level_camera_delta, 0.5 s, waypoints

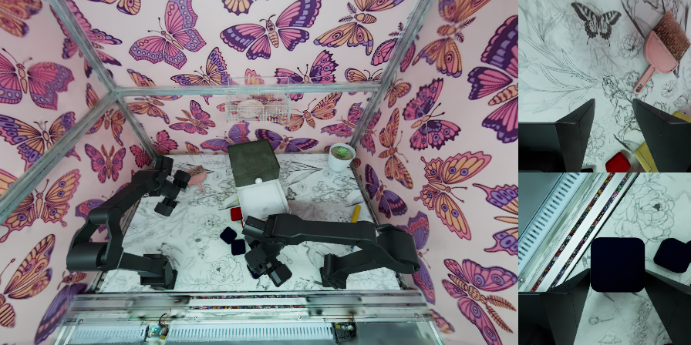R -3 698 160, -29 93 -22, -56 2 83, 54. L -353 692 435, 1 95 32, 37 -30 88, 45. Camera 799, -1 77 63, 100 1 0

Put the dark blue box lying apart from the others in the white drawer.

R520420620503594492459 L500500500500500500501
